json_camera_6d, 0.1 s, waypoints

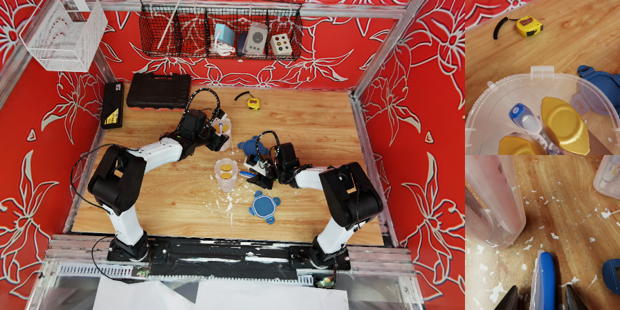R 72 79 974, -74 12 66, 28 -84 47, 45. L -49 -86 975, 53 -21 82, 73 60 -32, 70. Camera 908, 1 -48 -88
{"right": {"position": [0.072, 0.079, 0.974], "rotation": [-0.608, -0.536, -0.586, 0.281, -0.836, 0.472], "gripper": 0.045}, "left": {"position": [-0.049, -0.086, 0.975], "rotation": [0.424, -0.770, -0.477, 0.733, 0.601, -0.318], "gripper": 0.070}}

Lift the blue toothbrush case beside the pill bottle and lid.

{"right": {"position": [0.073, 0.079, 0.974], "rotation": [-0.610, -0.532, -0.587, 0.288, -0.839, 0.461], "gripper": 0.000}, "left": {"position": [-0.050, -0.086, 0.975], "rotation": [0.430, -0.769, -0.474, 0.729, 0.605, -0.320], "gripper": 0.060}}
